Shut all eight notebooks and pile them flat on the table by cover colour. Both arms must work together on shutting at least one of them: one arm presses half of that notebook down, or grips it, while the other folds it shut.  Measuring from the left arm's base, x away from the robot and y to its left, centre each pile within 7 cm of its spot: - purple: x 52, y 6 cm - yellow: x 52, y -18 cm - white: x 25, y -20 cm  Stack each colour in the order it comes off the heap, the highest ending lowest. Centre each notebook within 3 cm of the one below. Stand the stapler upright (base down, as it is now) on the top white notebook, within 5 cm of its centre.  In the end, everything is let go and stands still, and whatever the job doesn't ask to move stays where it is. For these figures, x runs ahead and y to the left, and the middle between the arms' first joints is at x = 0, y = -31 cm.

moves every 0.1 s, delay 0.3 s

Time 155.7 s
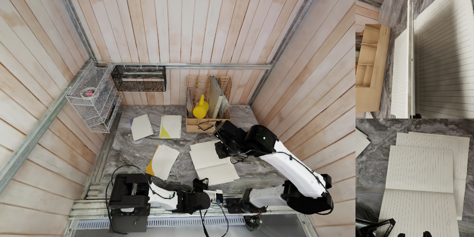C551 R550649327489591540596499529017 L541699309557540572508584446001

L458470508504477500499
L461480506502479499499
L463482504502481497499
L465480504501483496499
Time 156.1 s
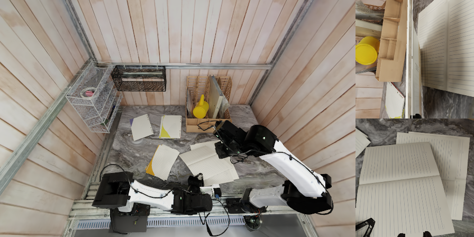C551 R550649327489591540596499529017 L531685312541538583515587453001

L466479503501484495499
L467477504502484495499
L468478504502485496499
L468479504503485497499
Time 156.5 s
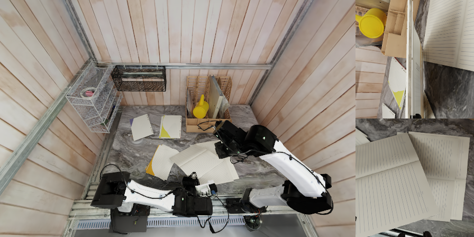C551 R550649327489591540596499529017 L523683312527539588524586455001

L469481504503486499499
L468483503504486500499
L468485503504486502499
L467484503504485502499
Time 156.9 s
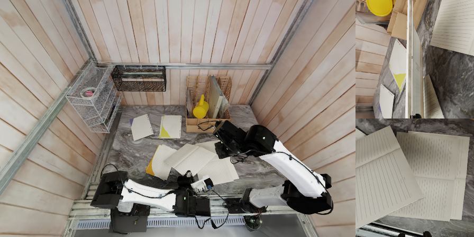C551 R550649327489591540596498529017 L516679313516540590536583457001

L466481504503484502499
L467484503502482500499
L466490502501481499499
L473506501498481495499
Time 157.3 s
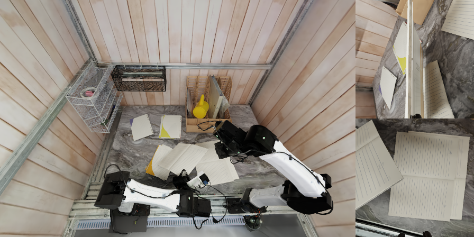C551 R550649327490591540596498529017 L509676313504540591546580462001

L480518499495481492499
L502534497492488486499
L520547495491495483499
L523551494490501484499
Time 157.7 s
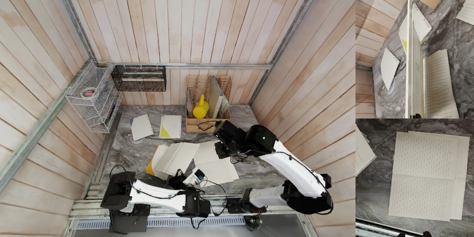C551 R550649327490591540596498529017 L503676313493541591559575470001

L521550495490503487499
L509536497489506490499
L501524498487507491499
L490503502485508486499
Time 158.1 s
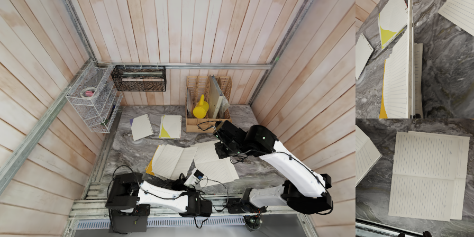C551 R550649327490591540596498529017 L508689312496550586573561468001

L485484504483508479499
L483479504482508475499
L483483502481509475499
L483493500481511476499
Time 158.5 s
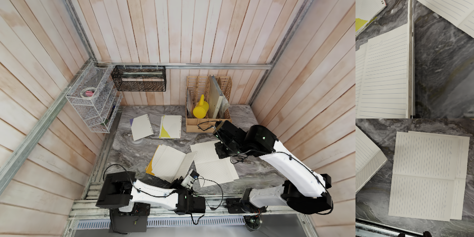C551 R550649327490591540596498529017 L506697312508561579579544458001

L483498498481513477499
L484500497482512477499
L487500496484512477499
L491501495486511479499
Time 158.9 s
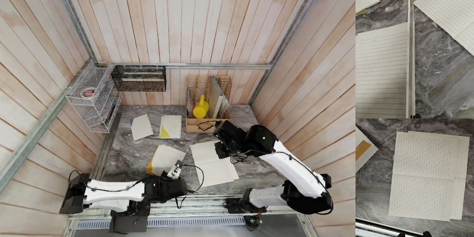C551 R550649327490591540596498529017 L498690315530568567587509451001

L493502494488511481499
L497500494490511482499
L499497494492511481499
L501498494494511481499
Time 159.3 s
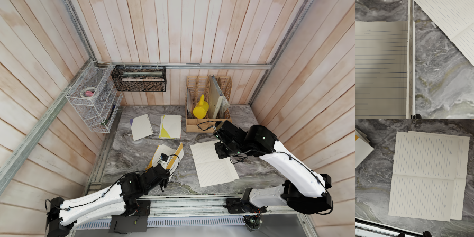C551 R550649327490591540596498529017 L489690318548567556585480452001

L502496495495511481499
L503497496496511482499
L504496497496512482499
L506492497500513480499
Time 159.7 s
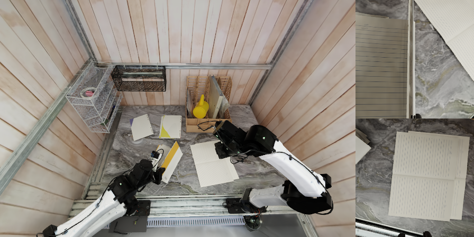C551 R550649327490591540596498529017 L484691319559563551581461456001

L507487497503515479499
L504487499504514478499
L501488501505513478499
L493503504497504481514
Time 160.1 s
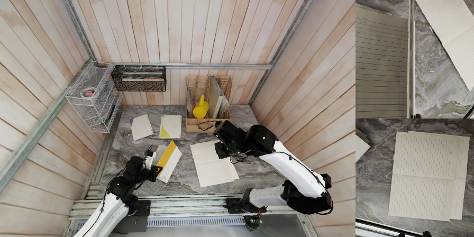C551 R550649327490591540596498529017 L480694321567557547574445461001

L487515504488496484505
L483515505479485487532
L481512506472477488528
L487504509475477488530
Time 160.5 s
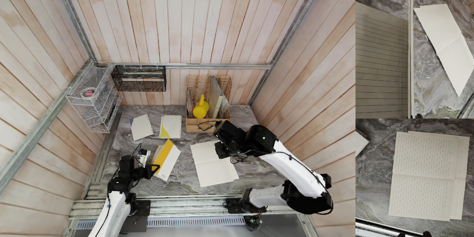C551 R550649327490591540596498529017 L475696325574547547565431467006

L489501514478478489513
L491502517481482489513
L490501519485484490506
L491506513486490492506
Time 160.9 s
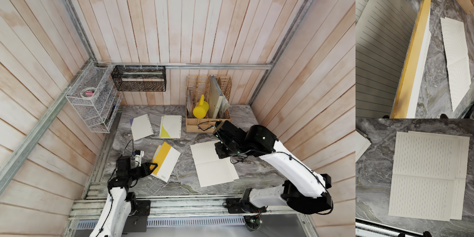C551 R550649327490591540596498529017 L469702327569552551561420500045

L492510507488495494500
L489505500493503496500
L486499494499510496500
L472490506502504497500
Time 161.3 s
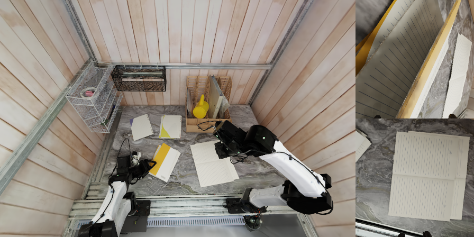C551 R550649327490591540596498529017 L466707330565558549552419528056

L463487517502497497500
L476487514503497497500
L492489506503501497500
L506492498503505496500
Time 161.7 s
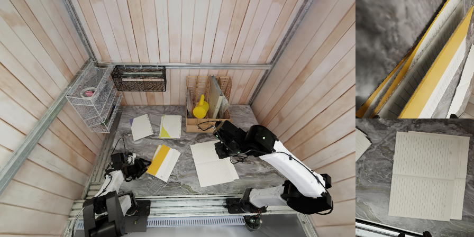C551 R550649327490591540596498529017 L456711332563562546549422539057

L508492497502505495500
L508492498502504495500
L507492498502504495500
L506492499502503496500
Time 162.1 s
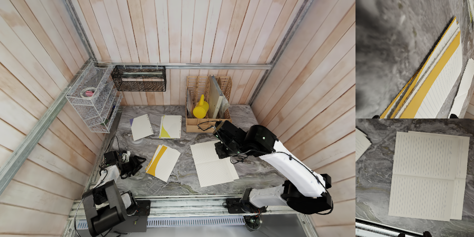C551 R550649327490591540596498529017 L450710335560563550549422540057

L504494500501502497500
L502497499
hold
hold
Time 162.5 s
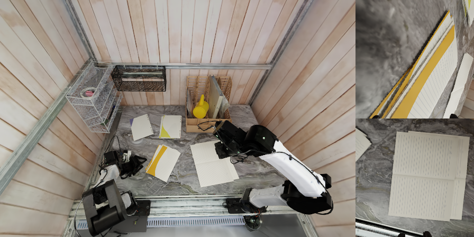C551 R550649327490591540596498529017 L452708335564560549547420537057

hold
hold
hold
R488513514500478499500 L503489490505515510500
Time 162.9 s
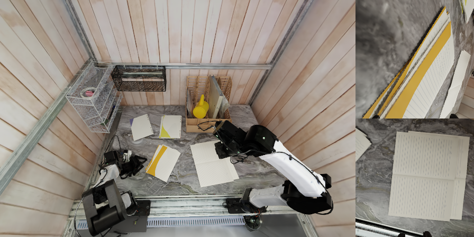C551 R550649327490591540596498529017 L452707335565559548546419536057

R475527527499457497500 L507477480510530520500
R470539539499443495500 L509472484514536530500
R464541543501435495500 L512477487516535535500
R469544543500438495500 L524486490516528535500
R477545542498444494500 L530491495516521534500
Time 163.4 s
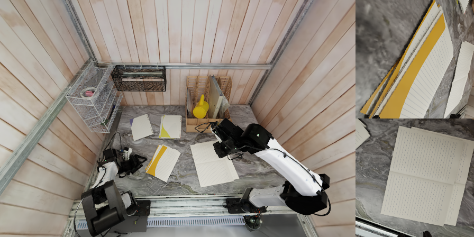C551 R549656332488593534589495545017 L453702335566562543558422523057

R484546540496450493500 L536495496517520532500
R488548538494453491500 L535497501518518530500
R489546537492454492500 L536494502520519529500
R490542537491455492500 L537488503524521528500
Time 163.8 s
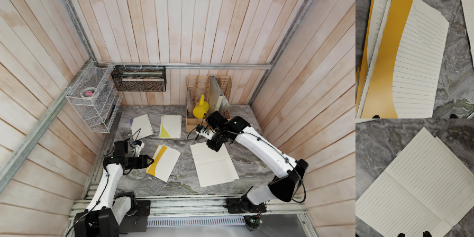C551 R545673345485597518554493584017 L465695330559574533581444481057

R491541537491456493500 L542483505527523528500
R492542535489458493500 L546484506527524528500
R492543536491464494500 L553486506530524528500
R492544538494470495500 L558486507534524528500
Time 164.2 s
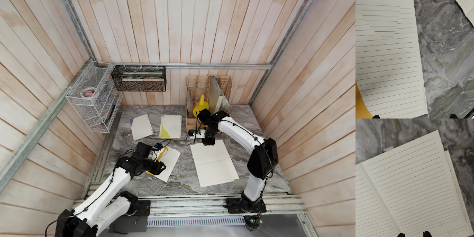C551 R543691358493600501515500599017 L481693324549583527578472444057

R499541525495484496500 L561492503538522526500
R504538513495495497500 L564493501542520523500
R506523504496500498500 L563501494543520524500
R503511502 L562506489542521525500
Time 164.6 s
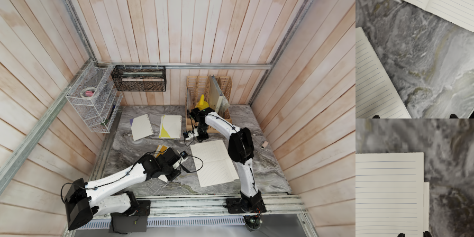C551 R539707372500600493482507598017 L502691319535588530553508416057

R502505499 L563508486541522525500
R501503498 L564507484540524525500
R501503497 L564511482536522520500
R501503497 L563515480532519516500
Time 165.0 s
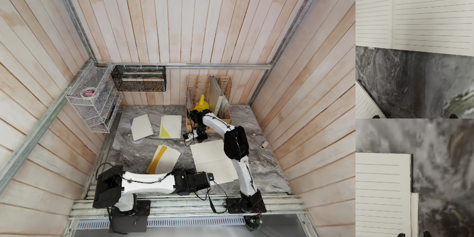C551 R540714375502600491481509598017 L524697310524583550516547413057

R501503497 L549522485522513507500
R501503497 L539527489514507500500
R501502498 L516524501508502499500
R501500498 L505521508506498499500
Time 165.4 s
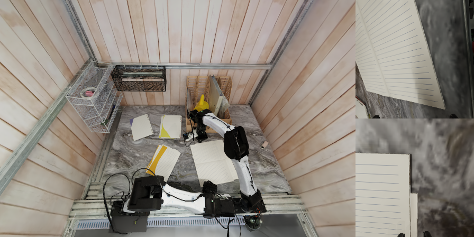C551 R540714375502600491481509598017 L546706300523573565480568430057

R500499498 L500510510505497499500
R500498499 L498505509505497499500
R499498499 L497504508505497499500
L497503507505498499500
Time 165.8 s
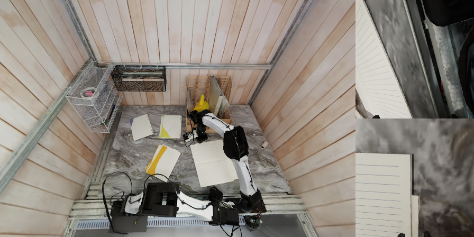C551 R540715375503599490481511597017 L552715297524571566474570434057

L497503507505498499500
L496504507505498500500
L495503506505498501500
L496502505504498501500
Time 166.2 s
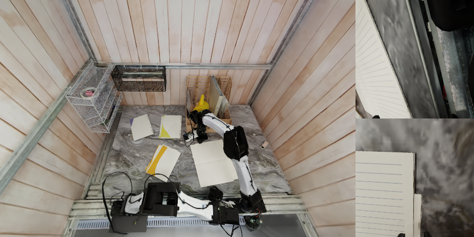C551 R540715374503599489481511597017 L552715297525571566475571434057

L497501503
L498501501
hold
hold
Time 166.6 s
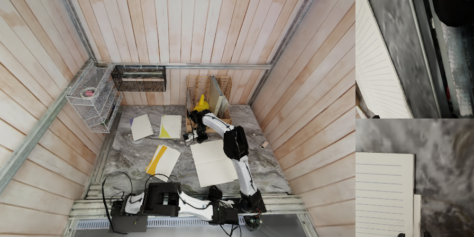C551 R540715374503599489481511597017 L551716299524568569475573437057

hold
R511508502
R523517503500502500500
R522522502
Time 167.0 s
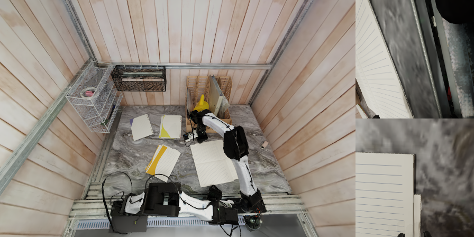C551 R540715374503599489481511597017 L551716299523568570476574437057

R514517504
R503510506504499501500
R502510504504499499500
R502510500502499499500
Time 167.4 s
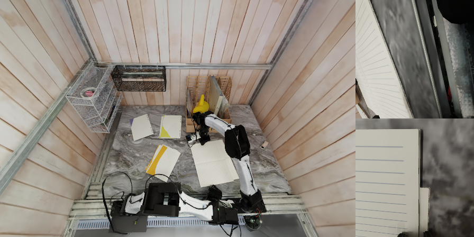C551 R545719374502599485483515597017 L551716299523568570476574437057

R503509495500499498500
R503509491498499498500
R504508487497499498500
R505508483495499497500
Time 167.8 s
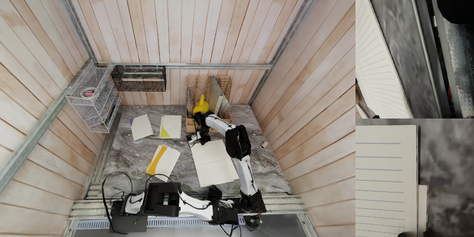C551 R545720374501599486483514598017 L551716299523568570476574437057

R506508479494500497500
R507508475493500497500
R507507471493500497500
R507507463492500496500
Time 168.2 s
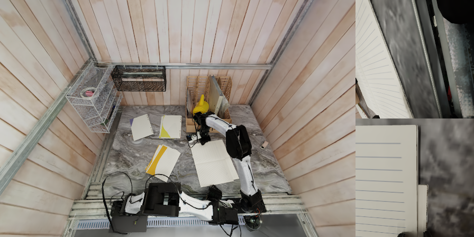C551 R545720374501599487483513598017 L551716299523568570476574437057

R507507458492499496500
R506506462492499496500
R504507465493500497500
R504507469494501497500
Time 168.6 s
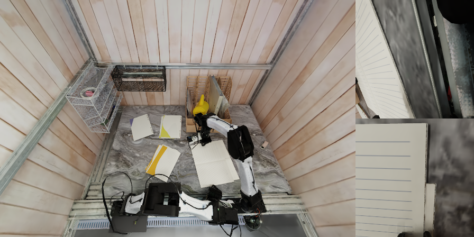C551 R546719371501599488483512598017 L551716299523568570476574437057

R504506468494501497500
R504506469494500497500
R503506472494500497500
R503507473494500498500
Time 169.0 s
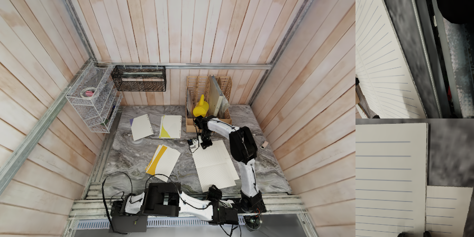C551 R547719365501599487482513598017 L551716299523568570476574437057

R503506473494500498500
R503506472494500497500
R503508473493500497500
R503507474493500497500
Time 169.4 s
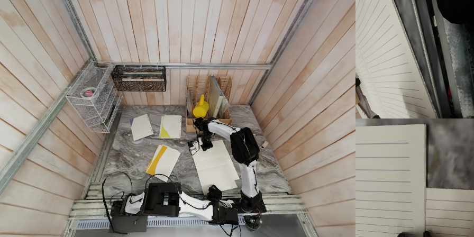C551 R547719362501599487482513598017 L551716299523568570476574437057

R503507474492500497500
R503507474492500497500
R504507474492500497500
R500500500500500500500
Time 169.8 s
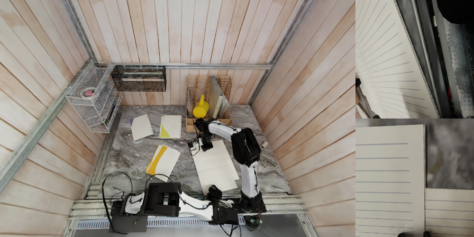C551 R547719362501599489483511598017 L551716299523568570476574437057

hold
hold
hold
hold
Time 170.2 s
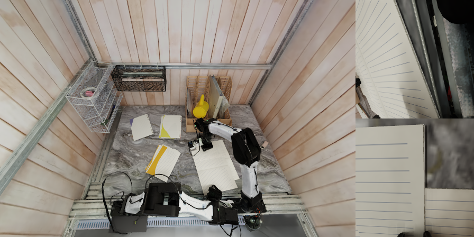C551 R547719362501599489483511598017 L551716299523567570476574437057

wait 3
L503490500500501497500
L505480500501502495500
L514465501502505485500
L521451502503507475500
L521441504504508468500
L520434506504508464500
L516438509504507464495
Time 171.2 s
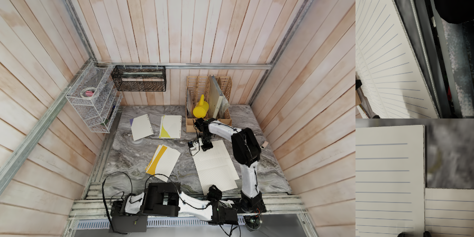C551 R547719362501599489483511598017 L551716299526567570476574438057

L512444510503506466495
L510453511503506468487
L509458510502506470490
L509461509502507470483
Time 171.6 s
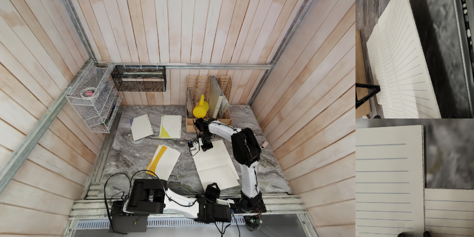C551 R547719362501599489483511598017 L552706300546556569488580442054

L510462507501508470488
L506473511500506475481
L502484514500504480487
R502475491499509500500 L499491508499502488475
